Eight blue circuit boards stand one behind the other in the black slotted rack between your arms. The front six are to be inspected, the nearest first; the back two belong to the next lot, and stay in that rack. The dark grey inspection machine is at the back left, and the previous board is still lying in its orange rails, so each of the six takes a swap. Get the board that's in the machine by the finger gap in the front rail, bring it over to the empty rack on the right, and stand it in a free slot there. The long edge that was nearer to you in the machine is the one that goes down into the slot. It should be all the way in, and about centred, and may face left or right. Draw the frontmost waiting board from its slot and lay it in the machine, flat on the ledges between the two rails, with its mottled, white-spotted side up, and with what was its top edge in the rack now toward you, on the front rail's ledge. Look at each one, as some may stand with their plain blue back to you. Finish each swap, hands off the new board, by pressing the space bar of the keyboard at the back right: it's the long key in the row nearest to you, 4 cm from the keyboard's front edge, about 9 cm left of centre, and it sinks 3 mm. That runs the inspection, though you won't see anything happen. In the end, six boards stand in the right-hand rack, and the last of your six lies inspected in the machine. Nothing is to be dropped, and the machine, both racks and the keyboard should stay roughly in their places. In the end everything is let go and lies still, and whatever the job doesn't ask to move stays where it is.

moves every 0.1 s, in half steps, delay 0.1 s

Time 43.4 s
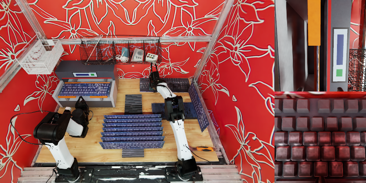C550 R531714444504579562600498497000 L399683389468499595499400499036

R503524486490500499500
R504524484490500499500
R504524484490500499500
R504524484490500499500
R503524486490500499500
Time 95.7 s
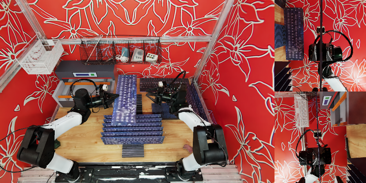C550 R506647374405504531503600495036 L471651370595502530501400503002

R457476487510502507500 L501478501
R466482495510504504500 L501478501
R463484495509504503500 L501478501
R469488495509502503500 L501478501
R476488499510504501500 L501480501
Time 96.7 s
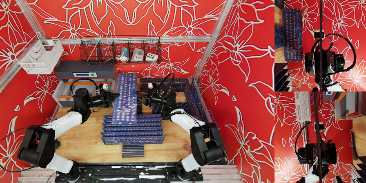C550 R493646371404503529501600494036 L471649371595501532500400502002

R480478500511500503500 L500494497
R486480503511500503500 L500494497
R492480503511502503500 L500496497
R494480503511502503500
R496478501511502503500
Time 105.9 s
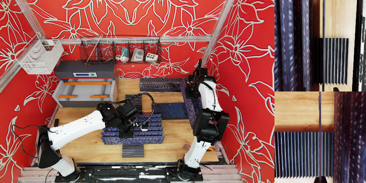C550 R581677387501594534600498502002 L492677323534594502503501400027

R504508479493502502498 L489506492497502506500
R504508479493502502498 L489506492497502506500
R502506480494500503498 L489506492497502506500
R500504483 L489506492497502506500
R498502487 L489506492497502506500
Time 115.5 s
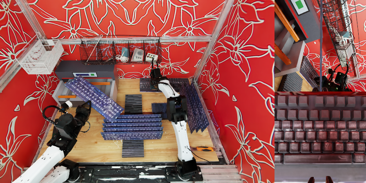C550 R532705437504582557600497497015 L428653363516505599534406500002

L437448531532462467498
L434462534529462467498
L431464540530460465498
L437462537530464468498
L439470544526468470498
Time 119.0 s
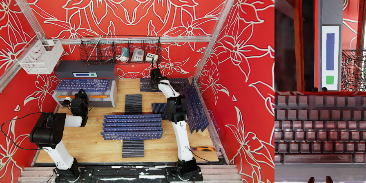C550 R532705437504582557600497497015 L399672401470500595499400500002

hold
hold
R500508506500500500485 L500518497494498500498
R499518513500500500485 L499536496487496499498
R498526520500500500495 L500546494486496497498
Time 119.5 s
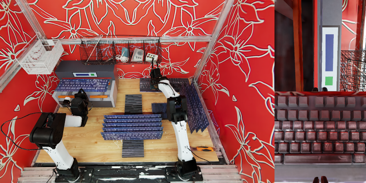C550 R532704438504581558600497497000 L399673401469500595499400500002

R496540521 L504552493484498499498
R497538511 L507548493486500500498
R497534509 L507548493486500500498
R497526509499500499500 L505550491486500500498
R497522511 L505550491486502500498
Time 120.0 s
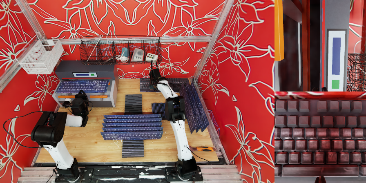C550 R531708442504581559600498497000 L398677401466504594498400503002

R500522506 L508544491489502500498
R501520504 L508538494492502500498
R501516499 L508532497494502500498
R501514496 L507532496499502501498
R503516494 L508530494504502501498
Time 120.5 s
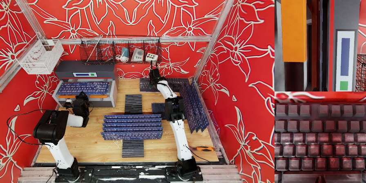C550 R531709443504580560600498497000 L398681402466505594498400504002

R504514496 L507530493506502500498
R504514496 L508526491
R501514496 L508522489
R501512496 L508520489
R501508496 L508520489494502500498
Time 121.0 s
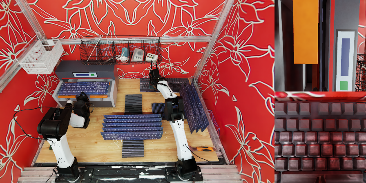C550 R531711443504581559600497497000 L398682402466501594498400500002

L508522489493502502498
L508522489493502502498
L507520493493502502498
L506518497493502502498
L504516499493502502498
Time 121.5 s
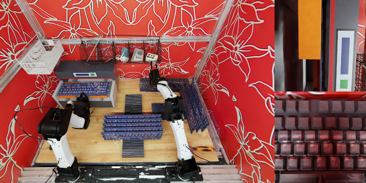C550 R531711442504581559600497497000 L398683401466501594498400500002

L504514499494502503498
L503514500494502503498
L503514500494502503498
L503512500
L500512500
L500512500
L500512500
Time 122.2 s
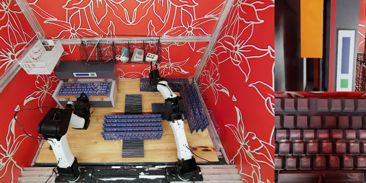C550 R531711442504581558600497497000 L398683401467501594498400500002

R501496501 L500512500
R500496500 L500512500
R500496500 L500510500
R499496501 L500510500
R501496501 L500510500
R500494503 L500510500
R500494503 L500510500
R499494501 L500510500
R499494501 L500510500
R499494501 L500504500493500502498
R500494503 L500498500490500502498
R500494503 L501484499492500500498
R499494501 L500470497493500502498
R497494503 L500456500497500500498
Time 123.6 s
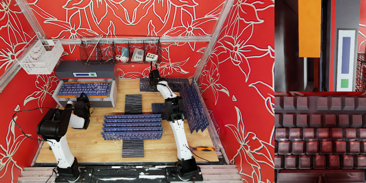C550 R531712442505582558600497497000 L399682401467505594499400504002

R500494503 L499444501503500500498
R500494503 L499446501507498498498
R500494503 L497450503511498497498
R499494501 L499452504514498497498
R499494501 L499452504514498497498
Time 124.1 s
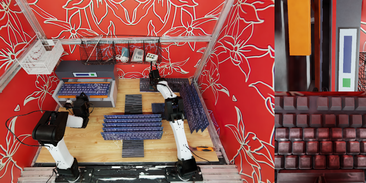C550 R531712442505582558600497497000 L399681400467508594499400508002

R500494503 L499452504514498497498
R500494503 L499454504514498497498
R500494503 L499454504514498497498
L499456504514498497498
L500458503514500497498
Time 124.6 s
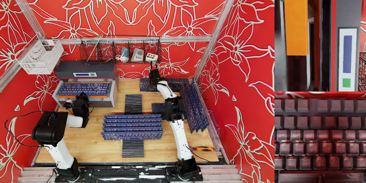C550 R531711442504581558600497497000 L399681401467509594500400510002

L500460503515500495498
L499464501515500495498
L499466501515500495498
L499472501514500494498
L499476501513500496498
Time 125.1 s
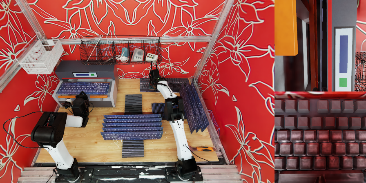C550 R531711442504581558600497497000 L399677401467505594500400506002

L499484501510500496498
L500492500
hold
hold
L500506500
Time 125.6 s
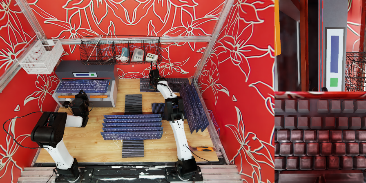C550 R531711442504581558600497497000 L399675401467502594498400501002

L500506500
L500506500
L500506500
L500506500
L500506500
L500506500
L499520499489500500498
R501502501 L500534497483502500498
R501500501 L500532497483502500498
R500502503 L500528494486502500498
L500522494492502500498
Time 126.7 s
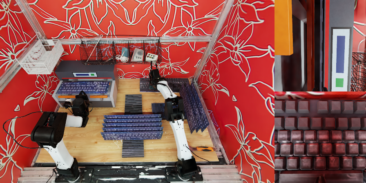C550 R531710443504581559600497497000 L399678401467507594499400507002

R500508500 L500524494493502499498
R500514497 L500528494493502499498
R501514496 L500534494492502500498
R500514497 L500534497493500502498
R500514497 L500534500494500500498
R500514497 L500540500497500500498
R501512499 L499542499503500500498
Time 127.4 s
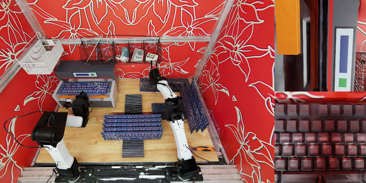C550 R531709443504580559600497497000 L399680401468507594498400507002

R501512499 L500538497506500500498
R500512497 L500530494
R500512497 L500528494
R499508499 L498526493
R499506499 L498528493
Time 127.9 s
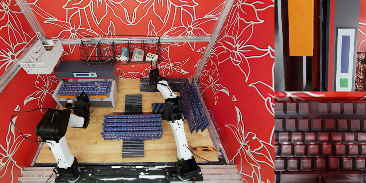C550 R531710443504581559600497497000 L399681402468502595498400502002

R499506499 L500530492493500502498
L500532492493500502498
L500530494493500502498
L499520496493500502498
L500518497493500502498
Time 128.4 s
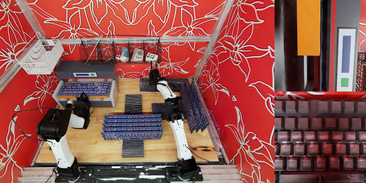C550 R531711443504581558600497497000 L399683401468502595498400502002

L500518497493500502498
L500516500493500502498
L500514500493500502498
L500514500493500502498
L500514500493500502498
L500512500493500502498
L500512500493500502498
L500512500493500502498
L500512500494500500498
L500512500494500500498
L500512500
L500512500
L500510500
L500506500496500501535
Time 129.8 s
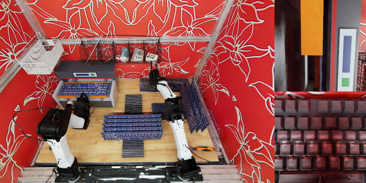C550 R531711443504581558600497497000 L399683401468503595498400502002

L500502500496500501535
L500486489504502501522
L501460479517502500500
R503504500 L501454462523502500500
R503508500 L499452449525502499500
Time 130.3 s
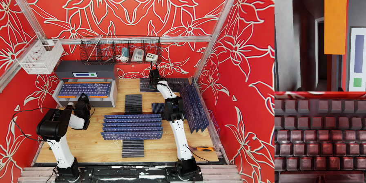C550 R531711442504581558600497497000 L399688398468510594500401510036

R501508499 L499458446524502498500
R503502503 L499466446524502498500
R501496504506498503500 L499464463521502498500
R500492506507498501500 L500444483527502498500
R501498504 L500428500531502497500
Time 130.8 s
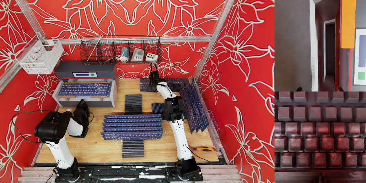C550 R531715441505582557600497497000 L398692389468512594501401513036

R501502504 L501428501531502497500
R501506501 L500430500531502497500
R501510501 L500430500531502497500
R501514501 L500436500528500497500
R501518501 L497446500524500498500
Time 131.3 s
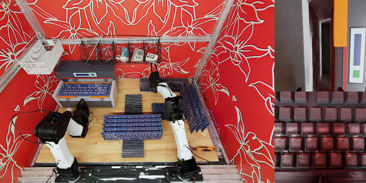C550 R531715441504581559600497497000 L399687390469506595500400506036

R501500501 L497464511517500497500
R501482501 L498482526508500497500
R501462496 L499490541
R501446490 L502496552
R500442492 L502512541
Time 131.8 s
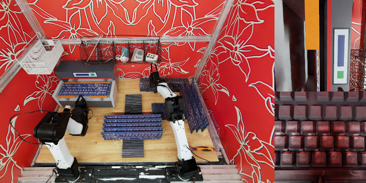C550 R531715440504582557600497497000 L399680395469497595500400497036

R500432483 L501528534493500499500
R500426477 L501528531493500499500
R499422475507500501500 L499524533
R500422483509500503500 L501520531
R497430489511502503500 L500520523
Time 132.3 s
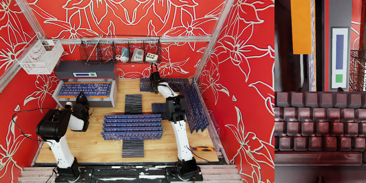C550 R532712435505584555600496497000 L399680399469497595500400497036

R496438490511502503500 L500524514493500499500
R496444490511500503500 L500526511493500499500
R493440493511500503500 L502526510493500499500
R491436495514500503500 L502526510493500499500
R490434502514500503500 L502526510493500499500
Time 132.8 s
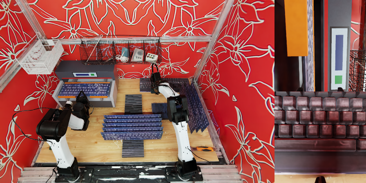C550 R533712430505585553600496498000 L399681400469498595500400498036

R489436506514500503500 L500522508
R489440512514500503500 L500512506
R490442510514500503500 L500504503
R490442510514502503500
R490448510514502503500
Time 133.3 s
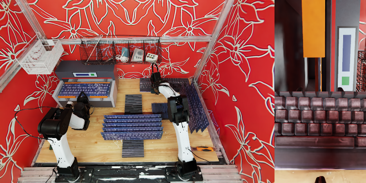C550 R533708430504583555600496498000 L399683401469500595499400500036

R495464509510502501500
R501488504
R506508500
R506512497
R504512499
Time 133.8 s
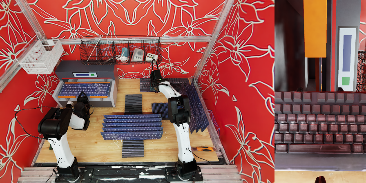C550 R531702432504580559600497497000 L399684401469500595499400500036

R504512499
R503510500
R501510499
R503510500
R503510500
R501510499
R501510499
R501508499
R501508499
R501508499
R499508499
R499508499
R499508499
R501508499
R501504499
hold
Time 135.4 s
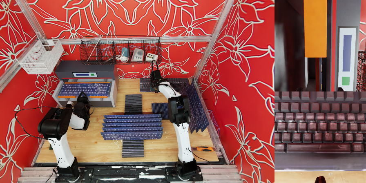C550 R532703432504581559600497497000 L399684401469500595499400500036

hold
R500500500499500501537 L500498500501500501463
R499500499499500501537 L500498500501500501463
R499500499499500501524 L500498500500500500486
hold
